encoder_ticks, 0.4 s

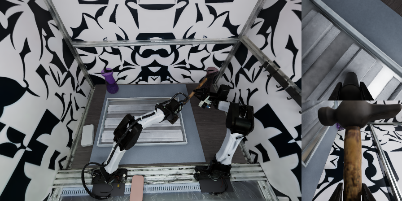R joints -16 121 73 34 -85 -102, 479 -263 184, 34 94 -3, 3 2 100, 25. L joints -49 125 98 -32 -1 1, 347 -106 66, 33 -38 -87, -77 -64 -1, 24. Camera -101 72 880, 60 -2 -80, -3 -100 0
1870,3425,2883,2438,1078,890,25,1485,3471,3163,1689,2038,2060,24

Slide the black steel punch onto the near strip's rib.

1870,3425,2881,2438,1078,890,0,1478,3443,3191,1628,2039,2058,9
